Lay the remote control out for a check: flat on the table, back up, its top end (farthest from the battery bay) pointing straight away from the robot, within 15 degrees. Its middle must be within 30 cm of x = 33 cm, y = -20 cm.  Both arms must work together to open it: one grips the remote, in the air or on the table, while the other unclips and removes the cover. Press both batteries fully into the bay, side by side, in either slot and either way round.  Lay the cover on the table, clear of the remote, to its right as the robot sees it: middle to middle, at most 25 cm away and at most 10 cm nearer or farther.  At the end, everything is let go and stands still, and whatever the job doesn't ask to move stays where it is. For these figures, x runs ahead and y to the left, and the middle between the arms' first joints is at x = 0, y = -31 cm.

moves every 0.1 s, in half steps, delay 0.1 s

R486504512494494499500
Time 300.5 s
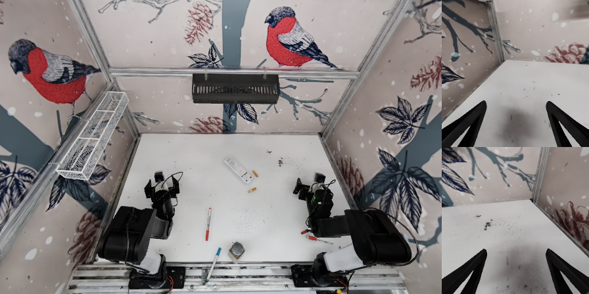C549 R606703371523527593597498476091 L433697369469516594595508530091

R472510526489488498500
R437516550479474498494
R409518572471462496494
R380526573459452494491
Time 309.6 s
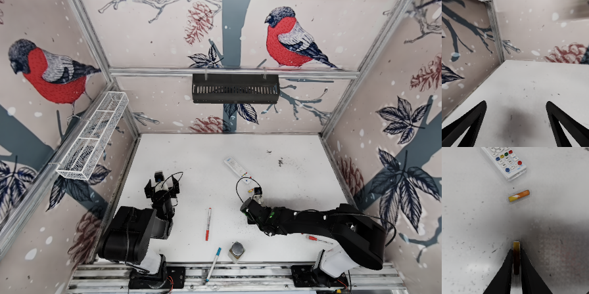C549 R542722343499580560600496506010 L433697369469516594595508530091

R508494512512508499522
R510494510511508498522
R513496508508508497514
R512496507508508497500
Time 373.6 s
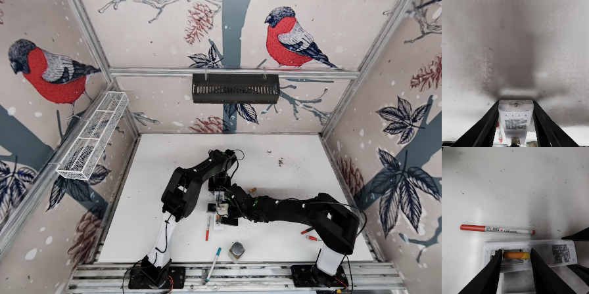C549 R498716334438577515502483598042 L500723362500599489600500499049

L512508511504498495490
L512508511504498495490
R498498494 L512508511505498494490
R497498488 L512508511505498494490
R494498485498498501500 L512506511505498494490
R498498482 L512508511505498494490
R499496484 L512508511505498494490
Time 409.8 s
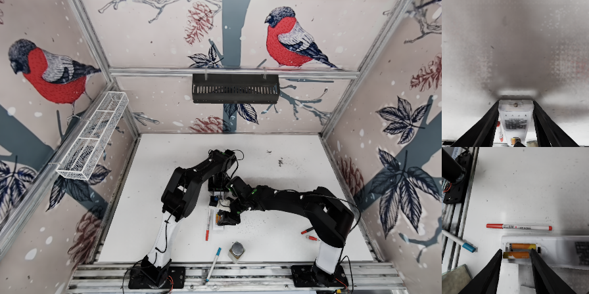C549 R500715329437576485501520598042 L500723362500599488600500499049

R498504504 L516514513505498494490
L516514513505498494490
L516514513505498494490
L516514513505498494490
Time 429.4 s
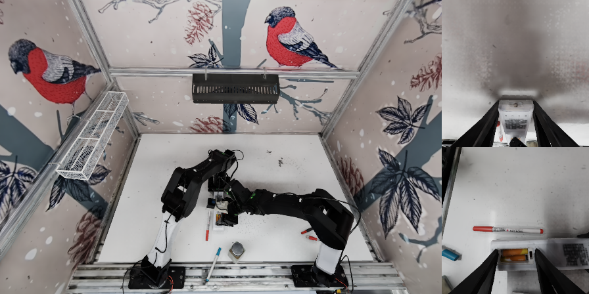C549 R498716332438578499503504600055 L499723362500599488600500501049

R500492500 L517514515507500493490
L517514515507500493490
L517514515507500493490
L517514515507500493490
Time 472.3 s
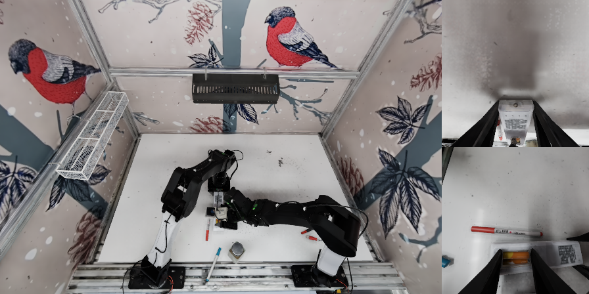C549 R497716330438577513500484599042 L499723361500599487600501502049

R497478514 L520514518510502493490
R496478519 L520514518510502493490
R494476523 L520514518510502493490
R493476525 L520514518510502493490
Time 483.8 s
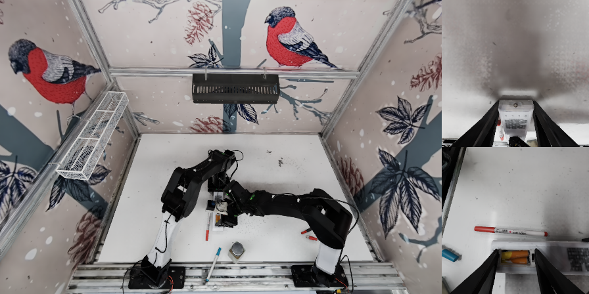C549 R497718330437578497499504600053 L499723361500599487600500500049

R499498496 L520514518510498493490
R501496497 L520512518510498493490
L520512518510498493490
R499488496 L520512518510498493490
R498478494 L520514518510498493490
R505474497504498502500 L521512520510498493490
R513468501511500502500 L520512518510498493490
R513468501510500500500 L520514518510498493490
R509468499508500502500 L520512518510498493490
R507470500507498503500 L520512518510498493490
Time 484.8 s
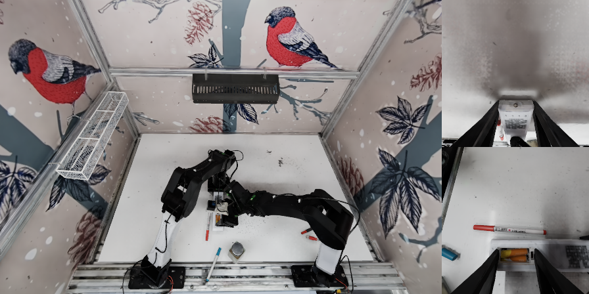C549 R498718331438578498500502600052 L499723361500599487600500500049

R505470497505498504500 L521512520510498493490
R505470497505498504500 L520514518510498493490
R505470497505498504500 L520512518510498493490
R504472495 L520512518510498493490
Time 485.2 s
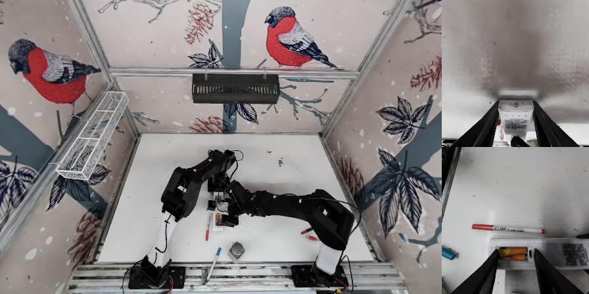C549 R499717331438579500500500600052 L499723361500599487600500500049

R498476497 L520514518510498493490
R496486498 L520512518510498493490
R498496497 L520512518510498493490
R498498497 L521512520510498493490
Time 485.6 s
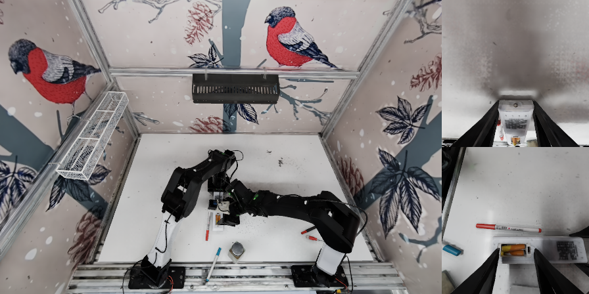C549 R499714331437578501500498600052 L499723361500599487600500500049

R497498495 L520512518510498493490
R498498497 L520512518510498493490
R498498497 L521512520510498493490
R498498497 L520514518510498493490
R498498497 L521512520510498493490
R498498497 L520514518510498493490
L520512518510498493490
L521512520510498493490
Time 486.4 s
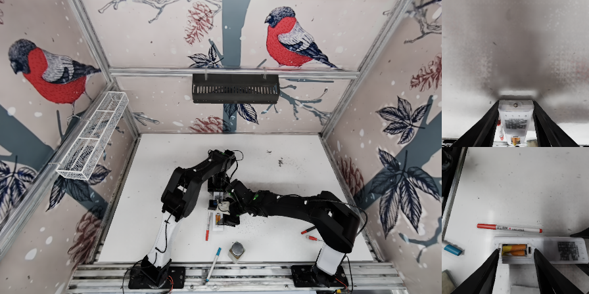C549 R499714331437578500499499600052 L499723361500599487600500500049

L520512518510498493490
L520512518510498493490
R498500501500500500467 L520514518510498493490
R498498501500500500467 L520512518510498493490
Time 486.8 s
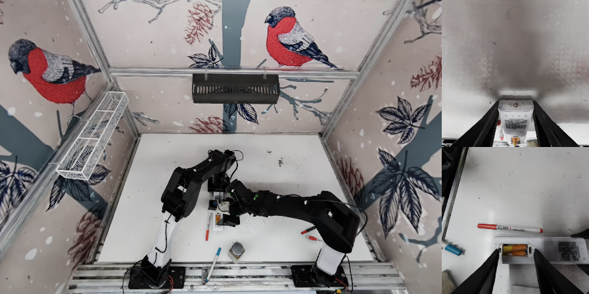C549 R499714331437578500499499600044 L499723361500599487600500500049

R498498501500500500482 L521512520510498493490
L521512520510498493490
L520512518510498493490
L520512518510498493490
R497506499 L521514520510498493490
R495514496 L520512518510498493490
R493514497 L520514518510498493490
R495520496 L520512518510498493490
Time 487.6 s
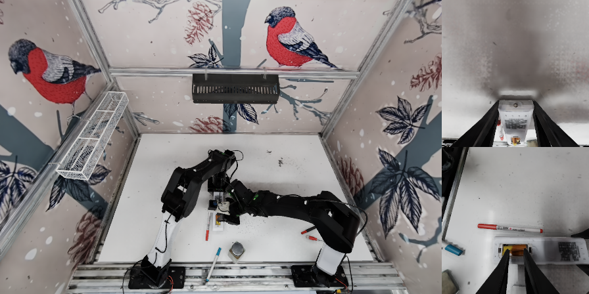C549 R499714330437578500499499600019 L499723361500599487600500500049

R497526499 L520514518510498493490
R500528500 L520514518510498493490
R499530498 L520514518510498493490
R499534498 L520512518510498493490
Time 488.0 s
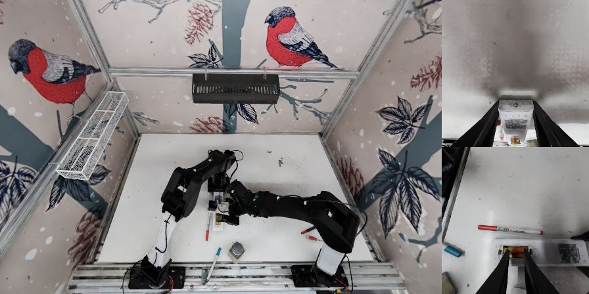C549 R498714330436577500499498600019 L499723361500599487600500500049

R501536497 L520512518510498493490
R501538497 L520514518510498493490
R502538496 L520512518510498493490
R502536499 L520514518510498493490
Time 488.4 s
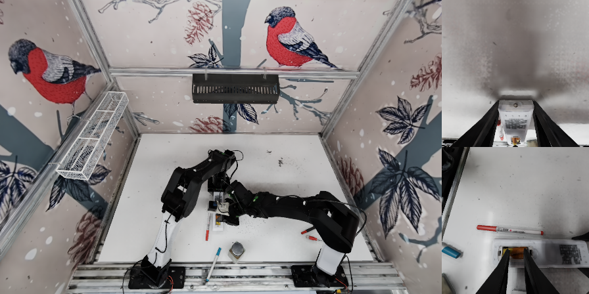C549 R498715330436576501499498600019 L499723361500599487600500500049

R502534499 L520514518510498493490
R501532497 L520512518510498493490
R502530499 L520512518510498493490
R503530498 L520514518510498493490
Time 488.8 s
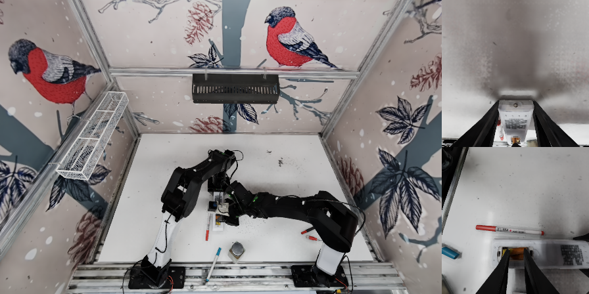C549 R498716330435576501499498600019 L499723361500599487600500500049

R503526498 L521514520510498493490
R505526497497502495500 L521512520510498493490
R509528496497502492500 L521512520510498493490
R514528495498502489500 L520512518510498493490
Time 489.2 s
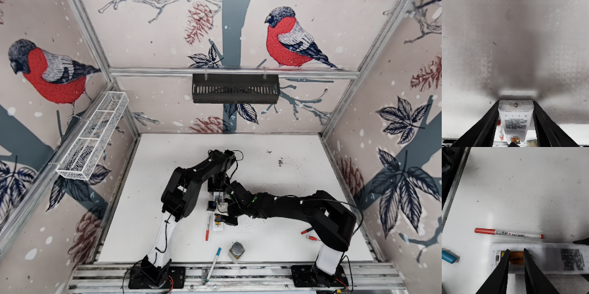C549 R496716331433574501498498600019 L499723361500599487600500500049

R517528493498502489500 L520514518510498493490
R518526495497502488500 L520512518510498493490
R518526495497502488500 L520512518510498493490
R520526494497502488500 L520512518510498493490
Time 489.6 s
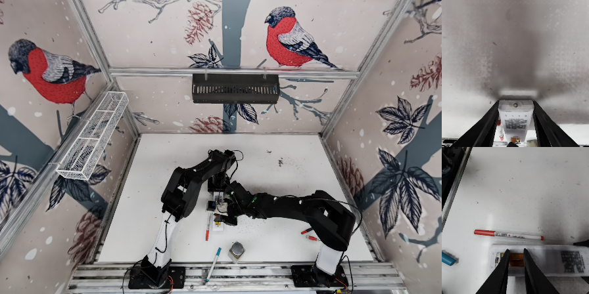C549 R496716331432574501498498600019 L499723361500599487600500500049

R520526494497502488500 L521512520510498493490
R514512495497502488500 L520512518510498493490
R511498498497502488500 L520514518510498493490
R505488497492512481500 L520512518510498493490
R499478498490522478500 L520512518510498493490
R499486498484542472500 L520512518510498493490
R499496498480558470500 L520512518510498493490
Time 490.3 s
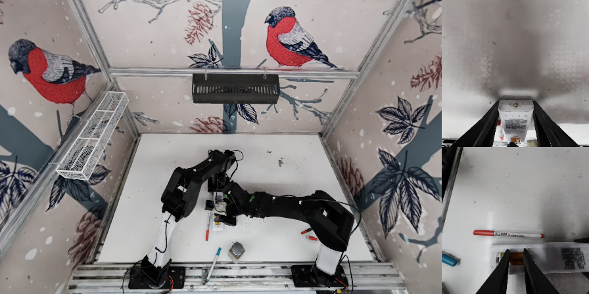C549 R496716331439579503504500600019 L499723361500599487600500500049

R502502499480572470500 L521512520510498493490
R506504501482582471500 L520512518510498493490
R513502505488590472504 L520512518510498493490
R518502505492594474500 L520512518510498493490
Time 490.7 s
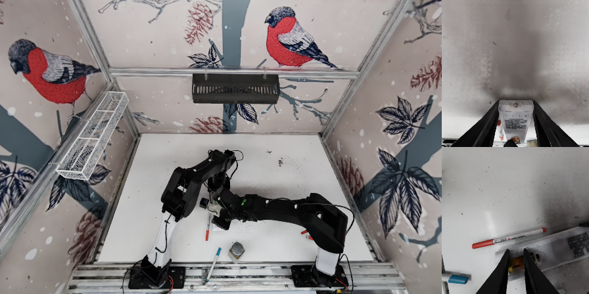C549 R494717329453587513535505593020 L499723361500599487600500500049

R524500503497598478500 L521512520510498493490
R530498501501600480500 L520514518510498493490
R532492497508600487500 L520512518510498493490
R534484496513598491500 L521514520510498493490
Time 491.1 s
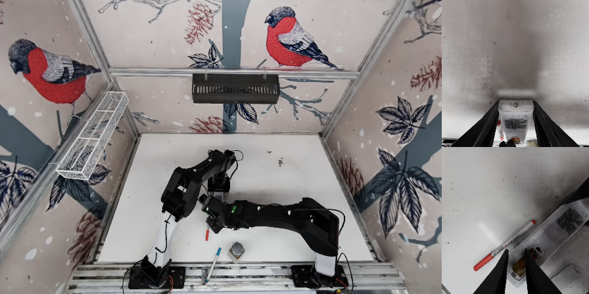C549 R493717330470590533572499569022 L499723361500599487600500500049

R534472493521596498505 L521514520510500493490
R534462493527594504505 L521512520510500493490
R533452495531586510505 L521512520510500493490
R528444498537580518500 L521512520510502493490
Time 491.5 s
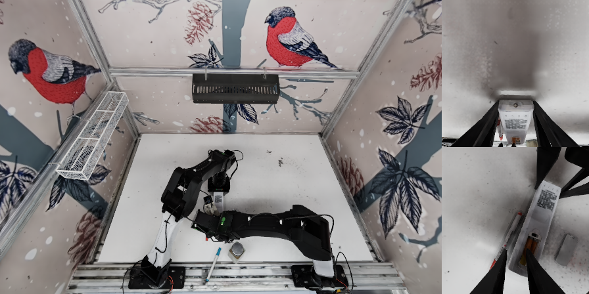C549 R495716327488585551594493533027 L499723361500599487600501501049

R517456510532562519500 L521512520510502493490
R503464525532546522500 L521512520510502493490
R497464531524530517500 L521512520510500493490
R493462529517518515500 L521512520510502493490
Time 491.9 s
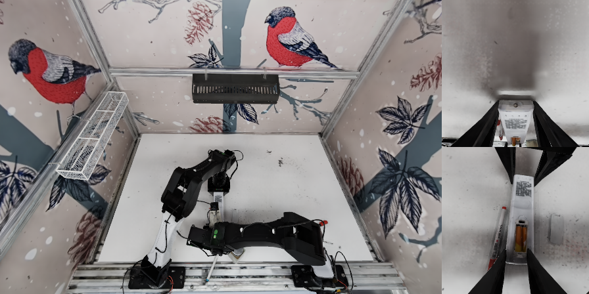C549 R498717324501579561600494507029 L499723361500599487600501501049

R494460526515512511500 L521514520510502493490
R493460525513508508500 L521512520510502493490
R493460525511506509500 L521512520510502493490
R493462522511506509500 L521514520510502493490
